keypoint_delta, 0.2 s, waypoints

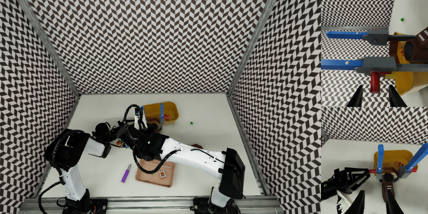R -93 617 404, -12 46 88, 99 0 13, 28. L -142 743 490, 85 0 52, 0 100 0, 37. Camera 892, -1 77 63, 100 1 0

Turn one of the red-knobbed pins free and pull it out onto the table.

R500500500505500501496500499 L515499503494494512495503510
